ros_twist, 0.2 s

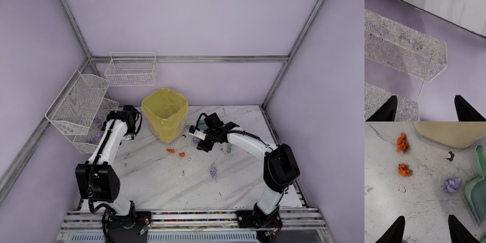R 349 -48 118, 24 41 -88, 91 -41 6, 57. L 304 427 247, 9 81 -58, -93 -13 -33, 72. Camera -127 61 904, 63 -1 -78, -1 -100 0

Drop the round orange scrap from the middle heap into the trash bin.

right_twist: {linear: {x: -0.004, y: 0.073, z: -0.034}, angular: {x: -0.07, y: 0.08, z: 0.37}}
right_gripper: {position: 0.057}
left_twist: {linear: {x: -0.108, y: -0.007, z: -0.033}, angular: {x: -0.41, y: -0.43, z: 0.35}}
left_gripper: {position: 0.073}
